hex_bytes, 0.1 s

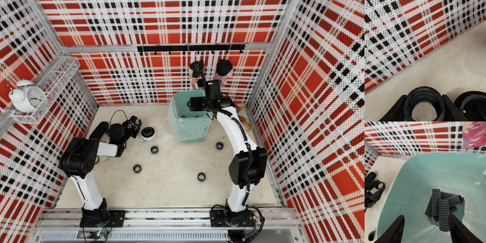R 51 601 604, -46 62 63, 88 29 36, 62. L -289 778 629, 35 21 91, 84 37 -41, 44. Camera 890, -1 78 63, 100 2 0

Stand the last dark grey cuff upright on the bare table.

7FB7FD7FF7F47FE7F959079F7858348067BA75FFFF
